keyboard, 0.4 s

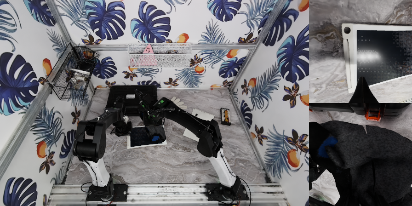R -38 758 453, -29 95 16, 95 26 16, 32. L -166 852 438, 27 96 1, 95 -27 14, 0. Camera 897, -1 77 63, 100 1 0

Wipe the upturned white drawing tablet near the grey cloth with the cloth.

R> a9 f13 s7 q1 l1 x32 L> f1 s1
